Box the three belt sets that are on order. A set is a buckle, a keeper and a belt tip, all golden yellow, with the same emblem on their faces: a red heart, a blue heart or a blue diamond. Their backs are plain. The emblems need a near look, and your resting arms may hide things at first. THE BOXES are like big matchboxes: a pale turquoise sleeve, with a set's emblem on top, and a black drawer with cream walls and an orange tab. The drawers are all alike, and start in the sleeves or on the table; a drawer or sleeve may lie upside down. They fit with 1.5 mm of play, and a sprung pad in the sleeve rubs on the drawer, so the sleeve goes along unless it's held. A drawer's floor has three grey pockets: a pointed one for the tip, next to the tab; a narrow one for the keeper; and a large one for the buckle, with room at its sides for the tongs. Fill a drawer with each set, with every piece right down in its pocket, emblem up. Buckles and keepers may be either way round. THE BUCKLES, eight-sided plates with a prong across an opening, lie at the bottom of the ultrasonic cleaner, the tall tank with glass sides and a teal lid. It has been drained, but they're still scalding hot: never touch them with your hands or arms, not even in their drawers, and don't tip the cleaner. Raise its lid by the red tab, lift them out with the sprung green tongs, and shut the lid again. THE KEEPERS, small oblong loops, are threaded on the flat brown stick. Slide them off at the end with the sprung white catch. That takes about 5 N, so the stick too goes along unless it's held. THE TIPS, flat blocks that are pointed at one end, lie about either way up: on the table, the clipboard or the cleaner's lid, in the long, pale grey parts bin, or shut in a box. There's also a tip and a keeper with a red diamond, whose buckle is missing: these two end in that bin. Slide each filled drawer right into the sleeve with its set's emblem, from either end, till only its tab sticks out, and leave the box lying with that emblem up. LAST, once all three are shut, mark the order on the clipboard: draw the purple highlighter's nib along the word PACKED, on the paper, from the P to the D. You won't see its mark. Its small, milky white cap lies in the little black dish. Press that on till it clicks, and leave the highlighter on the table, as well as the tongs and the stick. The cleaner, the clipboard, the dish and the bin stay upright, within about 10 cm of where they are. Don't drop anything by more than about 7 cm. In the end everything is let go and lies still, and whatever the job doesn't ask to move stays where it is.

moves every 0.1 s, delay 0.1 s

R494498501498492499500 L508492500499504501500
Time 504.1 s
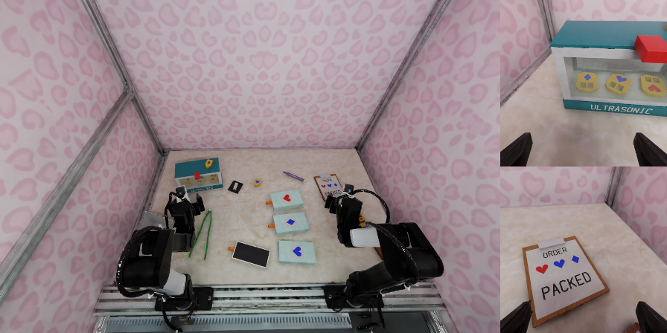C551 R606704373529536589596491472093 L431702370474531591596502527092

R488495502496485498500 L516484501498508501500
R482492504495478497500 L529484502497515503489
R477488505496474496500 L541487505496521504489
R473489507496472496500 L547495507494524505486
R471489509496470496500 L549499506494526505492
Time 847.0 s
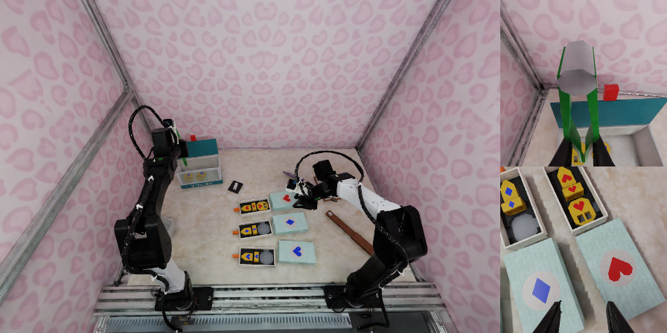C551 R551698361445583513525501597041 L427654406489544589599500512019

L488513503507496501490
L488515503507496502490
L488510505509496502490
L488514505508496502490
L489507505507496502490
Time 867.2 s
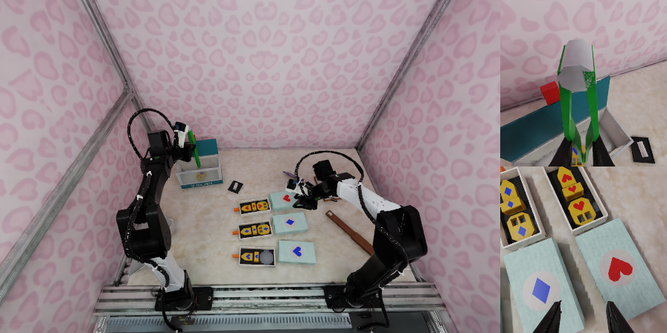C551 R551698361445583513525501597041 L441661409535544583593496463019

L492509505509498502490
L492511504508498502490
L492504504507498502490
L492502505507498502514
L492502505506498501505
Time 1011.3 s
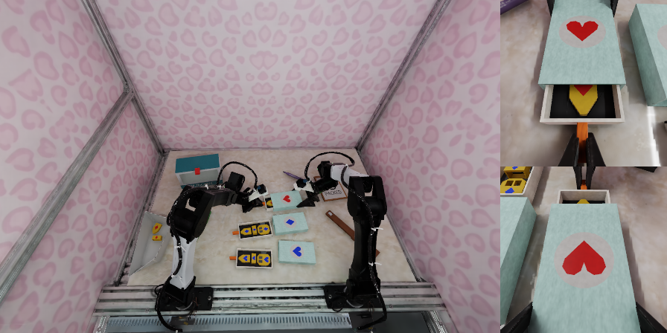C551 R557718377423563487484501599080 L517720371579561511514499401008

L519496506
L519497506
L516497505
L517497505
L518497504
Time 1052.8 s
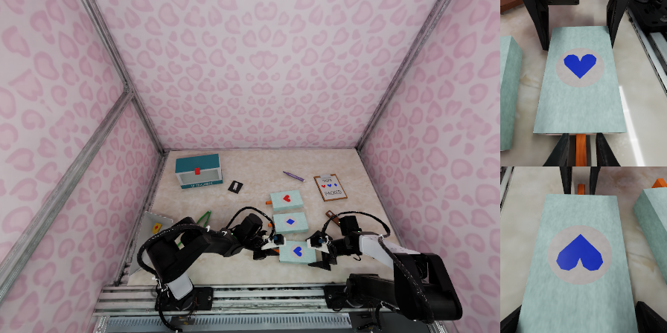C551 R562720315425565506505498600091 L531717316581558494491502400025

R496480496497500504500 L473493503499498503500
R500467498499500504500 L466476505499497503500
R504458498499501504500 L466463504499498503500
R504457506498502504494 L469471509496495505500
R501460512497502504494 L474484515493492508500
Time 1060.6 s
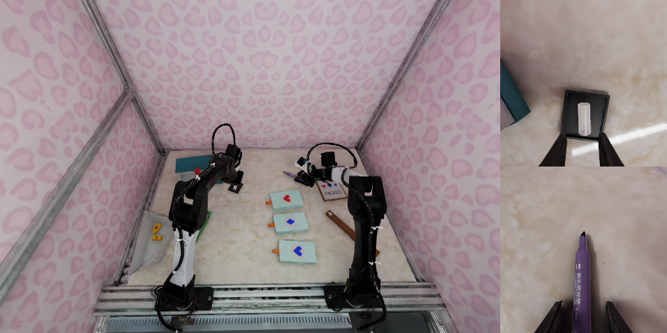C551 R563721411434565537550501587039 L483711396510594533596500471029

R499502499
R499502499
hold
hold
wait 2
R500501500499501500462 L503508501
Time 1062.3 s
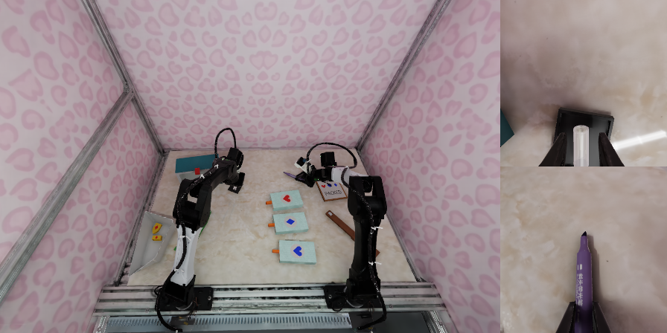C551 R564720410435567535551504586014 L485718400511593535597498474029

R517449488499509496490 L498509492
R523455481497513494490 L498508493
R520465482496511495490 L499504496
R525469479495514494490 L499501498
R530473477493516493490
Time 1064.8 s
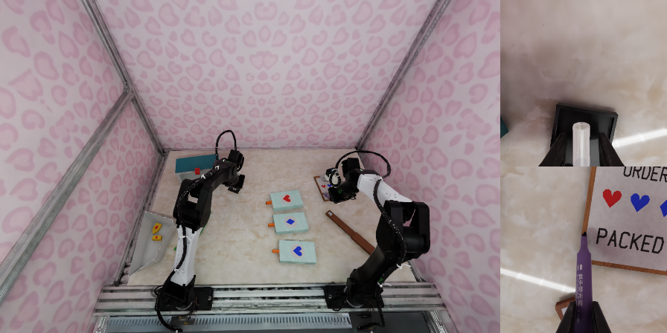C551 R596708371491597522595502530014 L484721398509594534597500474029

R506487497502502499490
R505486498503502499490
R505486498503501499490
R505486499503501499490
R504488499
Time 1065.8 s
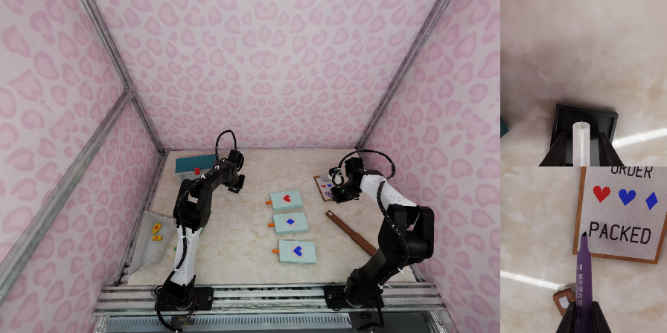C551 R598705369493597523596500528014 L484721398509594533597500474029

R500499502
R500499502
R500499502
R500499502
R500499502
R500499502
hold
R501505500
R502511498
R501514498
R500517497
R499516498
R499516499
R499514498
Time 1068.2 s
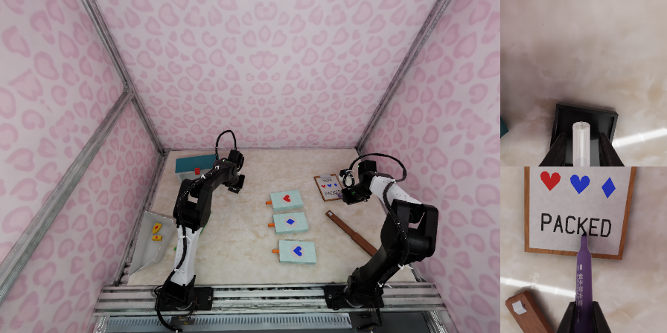C551 R613709371496597525597497525014 L484721398509594533597500474029

R507508501498497503490
R505507501498497504490
R506507502498497504490
R504507501498498504490
R501508501498497503490
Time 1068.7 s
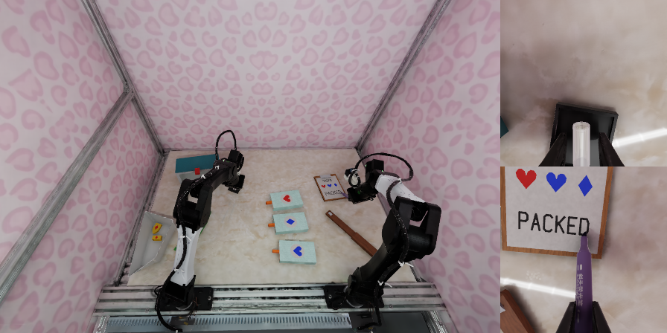C551 R619709372496597526597497525014 L484721398509594533597500474029

R500508500498497504490
R502508501498498504490
R504508501498499504490
R503508501498498503490
R500508501498498503490
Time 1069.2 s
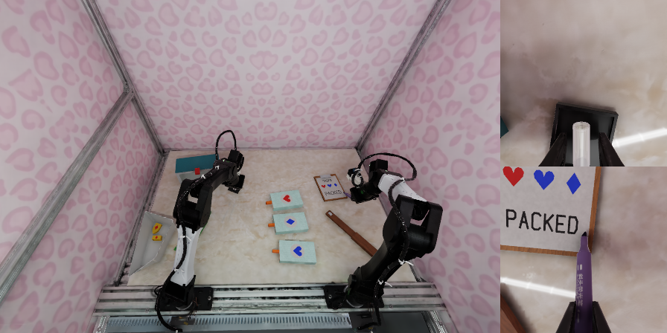C551 R622709372496597525597497526014 L484721398509594533597500474029

R497508500498498504490
R495508500498498504490
R495508500498498504490
R495508500498499504490
R495508500498499504490
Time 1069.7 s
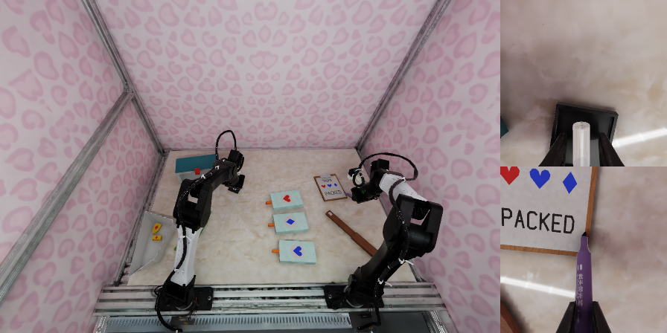C551 R623709373496597525596497527014 L484721398509594533597500474029

R495507499499499503490
R496504499
R497504499
R498504498
R498504498
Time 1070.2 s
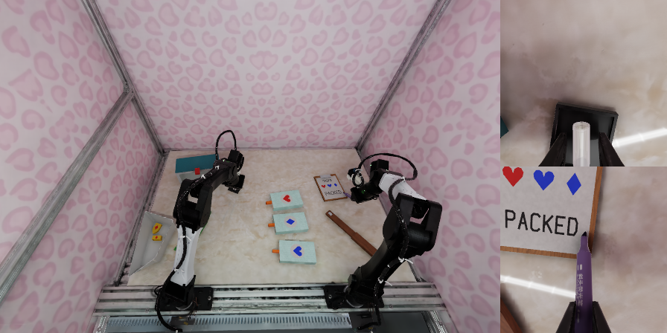C551 R622710373493597525596500527014 L484721398509594533597500474029

R499503498
R499503498
R499503498
R499503498
R499503498
R499503498
R499503498
R499503498
R500497497 L500500500501500500470
R500492497 L500500500501500500470
R501487497 L500500500501500500487
R500481497 L500500501500500500486
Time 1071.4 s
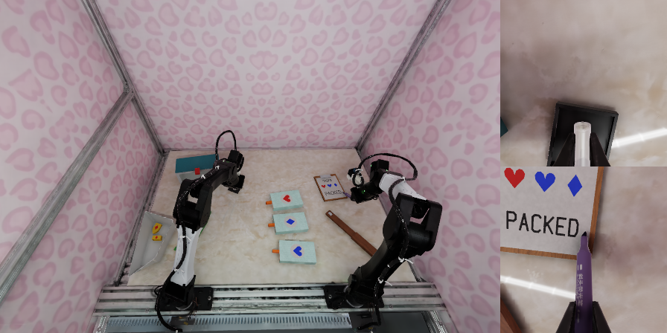C551 R622710373493596525596500527014 L484721398509594533597500474014

R501481498 L500500501500500500486
R501482500
R488480501 L500489500
R474478500 L500479500
R462479499503500498490 L500467500
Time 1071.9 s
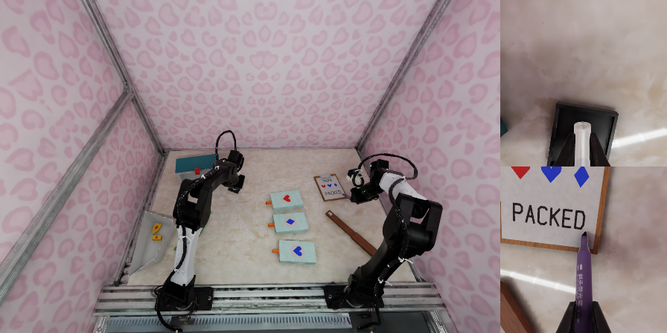C551 R619709371491597521596503528014 L484721397509594533597500474014

R458481497503501498490 L501455501
R473485496503503498490 L501458503
R475489496503505498490 L501468502
R472491495503505497490 L500481500
R478489498504505497490 L500489500
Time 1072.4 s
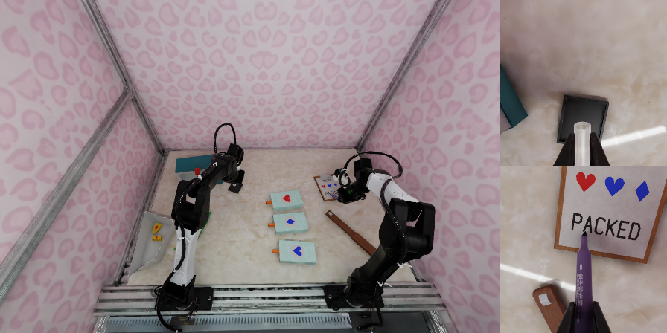C551 R604708369489598519595504531014 L484712398509594533597500474014

R486493503506504497490 L501490501
R498499507507505497490 L501489503
R503503506506505497490 L501490503
R505501508506504497490 L501491503
R505503508505503497490 L501494502
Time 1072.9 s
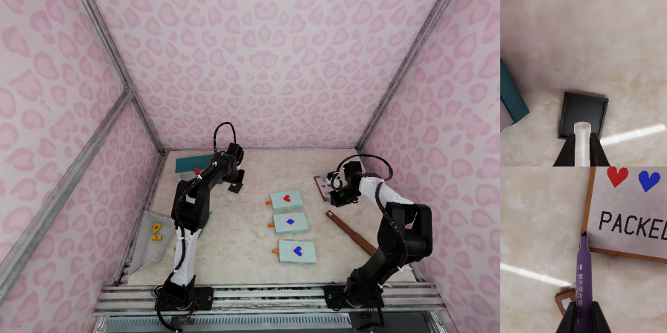C551 R597709367490598520595504530014 L484710397509594532597500474014

R505506507504503497490 L501496501
R505505505503503497490 L500497501
R505505503502503497490
R505504502502503497490
R505504501501503497490
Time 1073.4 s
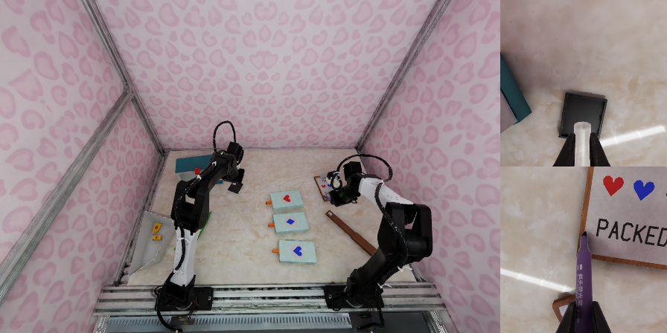C551 R597710368490597523595503530014 L484709398509594533597500474014

R514504502501503497490
R523504503501504497490
R528504504500503497490
R532504504500502497490
R532503504499501497490
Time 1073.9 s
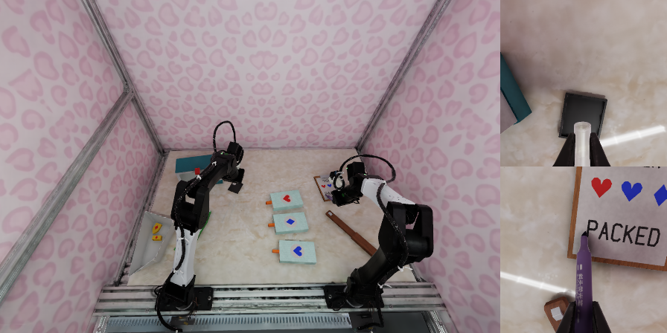C551 R600710369489596525596503529014 L484709398509594533597500474014

R533503504499501496490
R535502503498501496490
R534502502498501495490
R527502500497501495490
R524502499497501495490
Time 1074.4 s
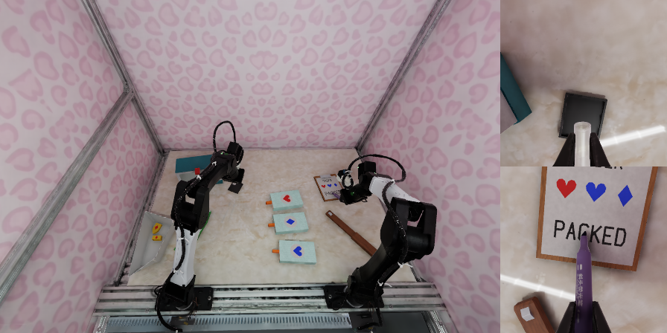C551 R609711372488596527596504528014 L484709398509594533597500474014

R523502499497501496490
R525502499497502496490
R522502498497502496490
R520502497496502496490
R519502497496501496490
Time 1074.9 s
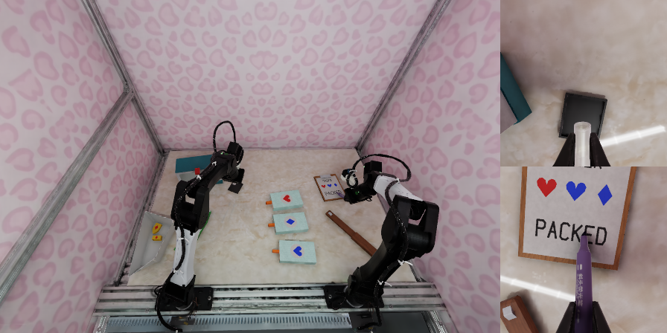C551 R614711373488596527596503529014 L484709398509594533597500474014

R520502497496502496490
R521502497497502496490
R520502497497502496490
R518502497497502496490
R515502496496502496490
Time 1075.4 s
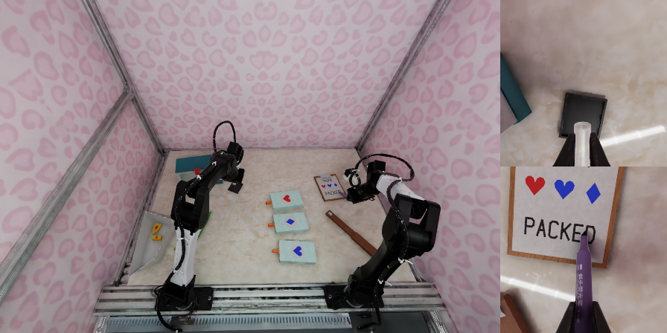C551 R617711373489596527596503529014 L484709398509594533597500474014

R513502496496502496490
R512502496496502497490
R512502496496502497490
R512502496497502496490
R510502495497502496490
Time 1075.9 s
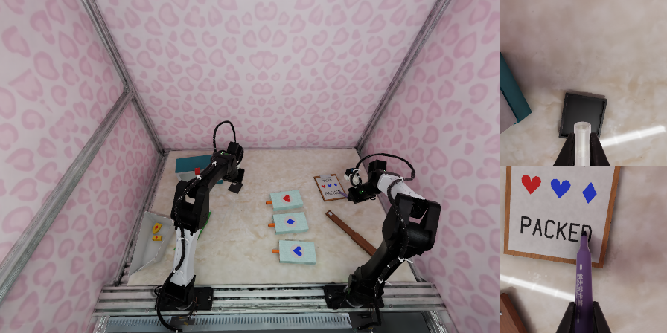C551 R619711374489596526595503530014 L484709398509594533597500474014

R508502496497502497490
R507502497498502497490
R506502497498502497490
R503502497
R503502497
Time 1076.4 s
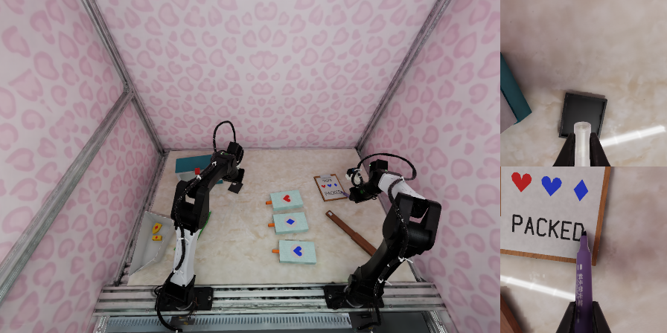C551 R620711374491596526596501529014 L484709398509594533597500474014

R502502497
R502502497
R502502497
R502502497
R502502497
R502502497
R502502497
R501502497
R501502497
R501502497
R500498498 L500485501502500497490
R499494499 L500470502503500494490
R498490500499500500490 L501456503505500491490
R493478501 L503439504507500488490
R486466502501499505490 L502430503507500486490
R469464507506500511490 L502435501505500486490
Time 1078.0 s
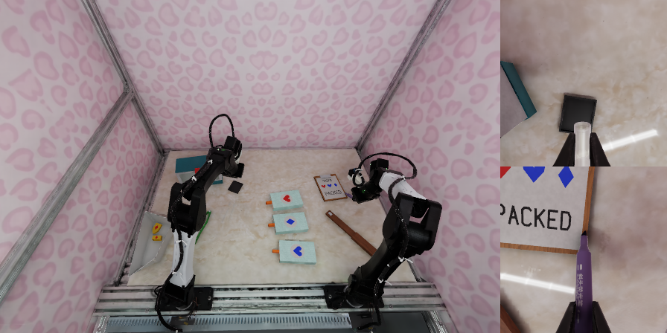C551 R624709371498598520597497526014 L486696399517590539596494473014

R453463514511501516490 L503444499503501487490
R442463516514502520490 L504454496501501489490
R433458519518502523490 L505460495500501488490
R429457518519503525490 L505460496500501487490
R430459517519503526490 L505461497500501487490
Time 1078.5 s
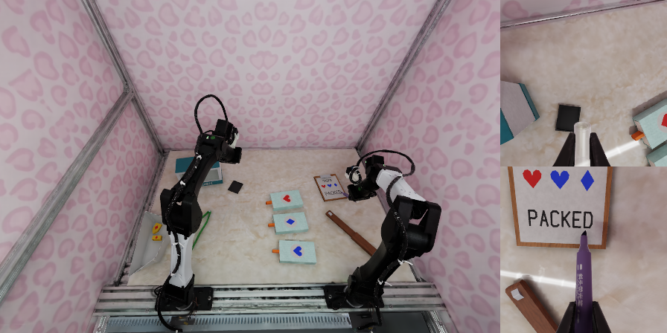C551 R615704370493598519598503518014 L488673402530583548594482472014

R430460520520503526490 L506469499499501485490
R429459521520503527490 L508482501496502483490
R430457521520502527490 L510496502493503483490
R429454521521502528490 L511502505493503482490
R444458519519500524490 L510510506493503487490
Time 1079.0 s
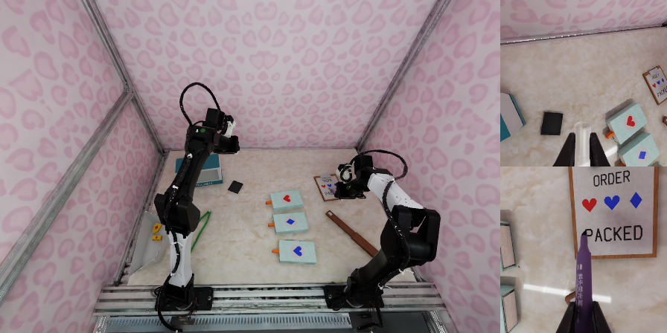C551 R598700371481594529598517509014 L489658402545574551589466470014

R442457517519499524490 L511515508492503486490
R441456517519499524490 L512515511493504485490
R432453516519499526490 L513513513494503482490
R442454515518497523490 L510511512496503486490
R442452516519498524490 L511511512495503485490
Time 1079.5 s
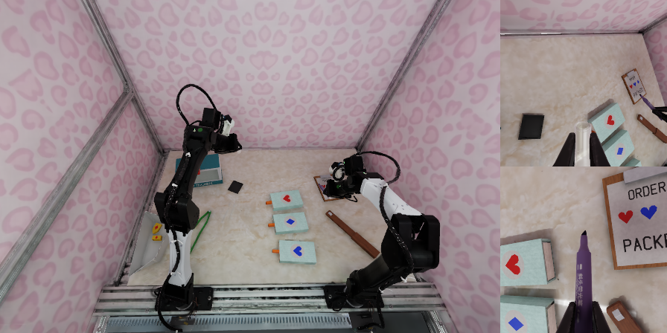C551 R584696373473589538596529501014 L492657403557568546582450471014

R441452515519498525490 L512511512495503484490
R432450513520498526490 L513513513493503482490
R443451512519496523490 L510517512493503486490
R443448512519496524490 L511517512493503486490
R443446512519497524490 L511517512493503485490
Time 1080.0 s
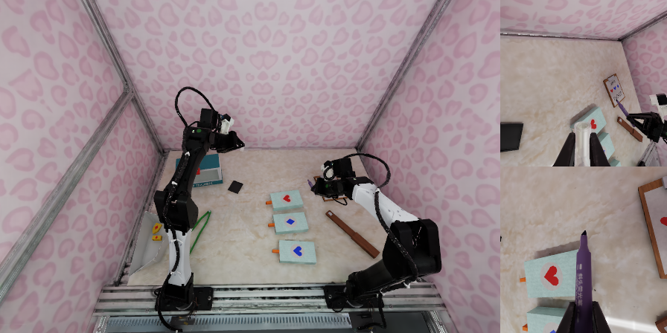C551 R571693375466582547591540496014 L495656404568559543572437472014

R449450510518495522490 L509517511494503488490
R444447509519495522490 L509517512493503486490
R443445510519497523490 L509517513492503484490
R449447508518496521490 L508518511493503487490
R446444507519495522490 L508519512492503487490
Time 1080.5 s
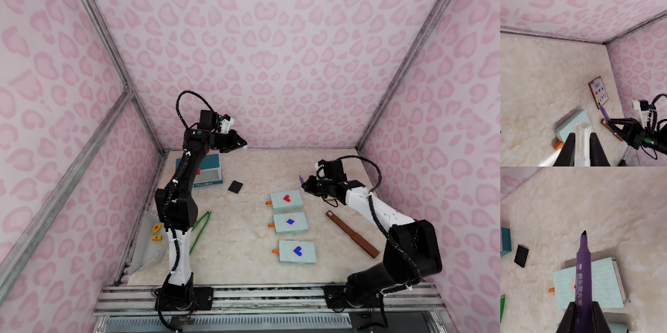C551 R559690377460574554586551493014 L498655406577550540562426474014

R446442507520497523490 L510518512491503485490
R452444505519495520490 L508517510493503488490
R446441504519495522490 L508518511492503486490
R446439506520497523490 L508517511492502485490
R453443504518495521490 L506517511493502488490
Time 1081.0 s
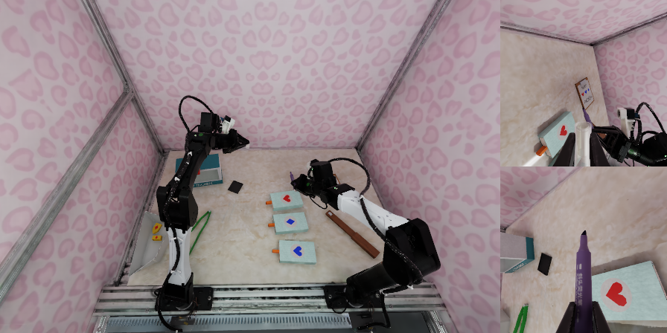C551 R548686379457565562579561491014 L501656408583541537551417478014

R448443502518495522490 L506515511493502486490
R446443503518496523490 L508510511494503484490
R439443503518497524490 L508511511494503482490
R448450501516494521490 L506509509495503486490
R449449502516495522490 L508505509497503486490
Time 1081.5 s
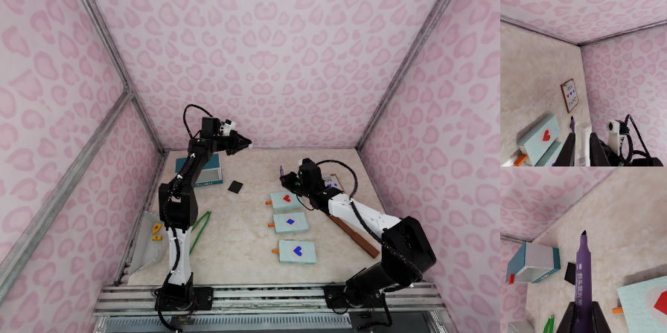C551 R535680380453554570571570493014 L504658410589530534537408486014

R446442503518497523490 L510502509498503484490
R452443502517495521490 L508507507498503487490
R447440500517494522490 L510507506498503487490
R460437502517494520490 L508504504500503490490
R466437502517493519490 L506507503500503493490
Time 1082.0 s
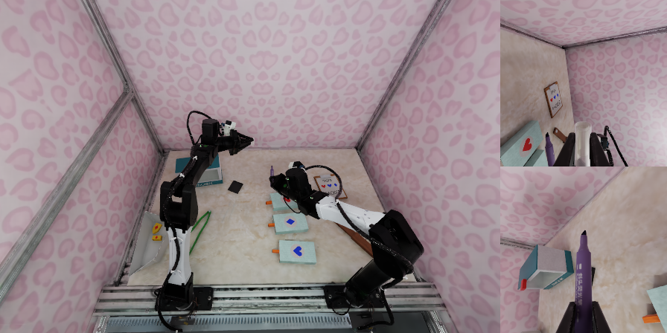C551 R525680381454547575564576492014 L506656412592517535522403488014

R461436499517492519490 L505509502499503494490
R455437498517492520490 L505510500499503494490
R456440497516491519490 L504513500499503495490
R458440496515491519490 L504513499499503495490
R461439497515492519490 L505510499500503495490
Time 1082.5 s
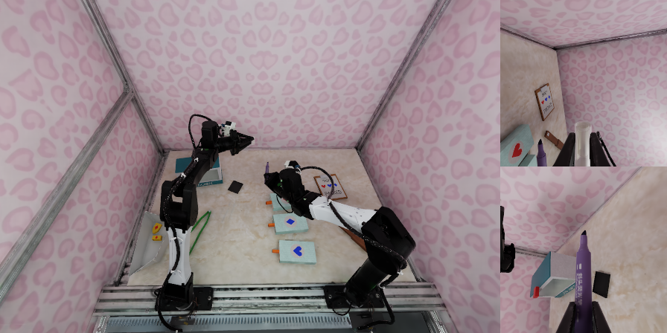C551 R519677383455540580559581493014 L507655413593511535515402488014

R461437497516492519490 L505510499500502495490
R460438495516491518490 L505510499500502496490
R463441494515490518490 L505509498500502497490
R466441494514490517490 L505508498500502497490
R470443494514490516490 L505509495500503498490
